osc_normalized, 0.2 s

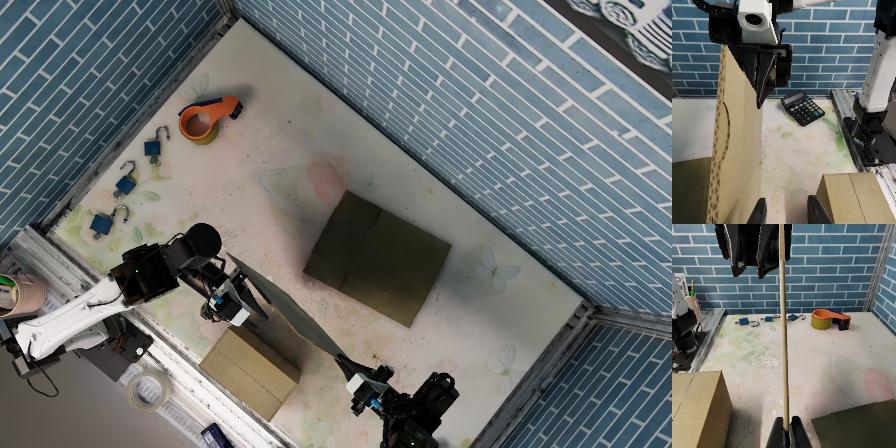R 314 -145 300, 4 98 -18, 100 -4 1, 2. L 283 25 347, -5 -96 -27, -100 4 3, 23. Camera 445 -27 1355, 6 5 -100, 62 -79 0

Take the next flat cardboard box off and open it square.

[0.000, 0.000, 0.000, 0.000, 0.000, 0.000, 1.00, 0.032, -0.151, 0.016, -0.006, -0.009, -0.030, 0.48]
